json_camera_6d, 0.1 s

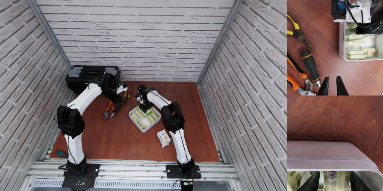R 22 108 1018, -3 50 86, 73 -58 36, 49. L -164 42 907, 42 46 78, 64 46 -62, 16. Camera 900, 1 -61 -79
{"right": {"position": [0.022, 0.108, 1.018], "rotation": [-0.681, -0.645, 0.348, 0.732, -0.577, 0.362], "gripper": 0.049}, "left": {"position": [-0.164, 0.042, 0.907], "rotation": [0.642, -0.760, 0.099, 0.639, 0.460, -0.617], "gripper": 0.016}}

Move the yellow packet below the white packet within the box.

{"right": {"position": [0.022, 0.108, 1.018], "rotation": [-0.681, -0.644, 0.349, 0.732, -0.577, 0.363], "gripper": 0.050}, "left": {"position": [-0.164, 0.042, 0.907], "rotation": [0.643, -0.760, 0.097, 0.638, 0.460, -0.618], "gripper": 0.015}}
